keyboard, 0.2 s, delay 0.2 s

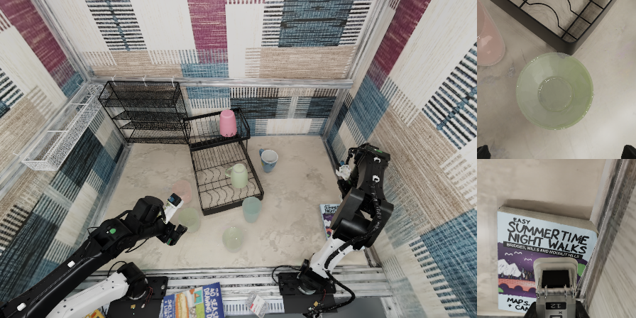R 430 746 399, 9 99 -5, 99 -8 15, 24. L -239 734 292, 33 82 46, 82 0 -58, 93. Camera 882, -1 78 63, 100 1 0

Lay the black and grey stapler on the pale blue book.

R> x24
